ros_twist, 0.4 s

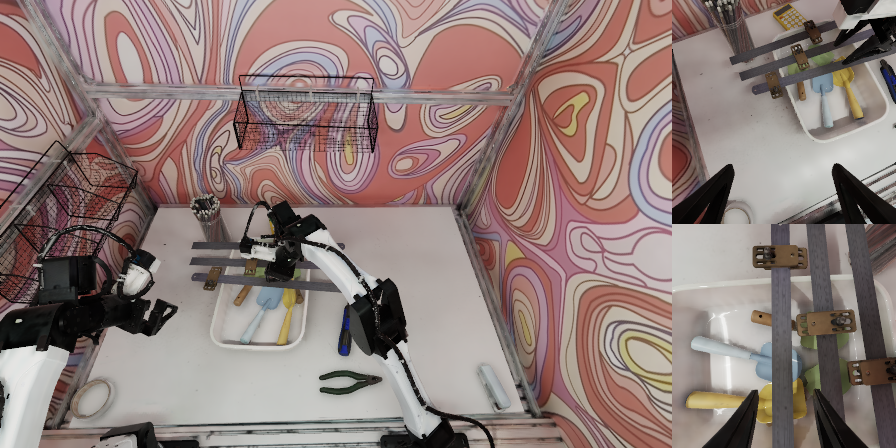R 408 67 134, 7 49 -87, 99 -11 2, 51. L 257 287 256, 56 -24 -80, -39 -92 1, 93. Camera -77 -74 910, 64 -4 -76, -3 -100 3

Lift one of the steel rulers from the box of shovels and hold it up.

right_twist: {linear: {x: -0.001, y: 0.002, z: -0.002}, angular: {x: 0.00, y: 0.00, z: 0.00}}
right_gripper: {position: 0.050}
left_twist: {linear: {x: 0.000, y: 0.000, z: 0.000}, angular: {x: 0.00, y: 0.00, z: 0.00}}
left_gripper: {position: 0.093}
